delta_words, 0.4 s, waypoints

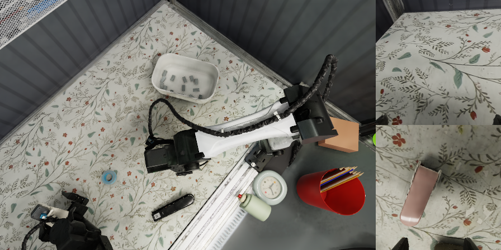R -22 684 84, -10 99 9, 41 -4 91, 45. L -421 697 -78, -84 39 37, 45 16 88, 96. Camera 760, 0 96 27, 100 0 0

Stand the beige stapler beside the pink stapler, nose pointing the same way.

R right 39 up 18 near 2 tipnear 3 ccw 32 tipright 1 open 1 L right 0
